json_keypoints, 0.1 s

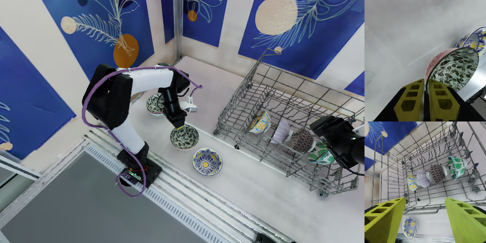R 301 -212 282, 67 17 -73, -23 -88 -42, 70. L 198 238 99, -17 -31 -94, -40 -85 35, 5. Camera -129 6 708, 49 31 -82, 54 -84 0
{"right": {"points": [221.1, -232.4, 368.7, 311.3, -172.1, 300.5, 290.5, -251.0, 262.5]}, "left": {"points": [217.6, 275.5, 210.9, 192.8, 227.4, 103.1, 202.8, 248.5, 94.3]}}

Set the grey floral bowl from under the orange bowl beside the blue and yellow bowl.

{"right": {"points": [216.9, -246.5, 375.1, 310.5, -185.0, 312.5, 290.6, -263.2, 271.5]}, "left": {"points": [217.6, 275.5, 210.9, 193.8, 229.5, 102.2, 201.8, 246.4, 95.2]}}
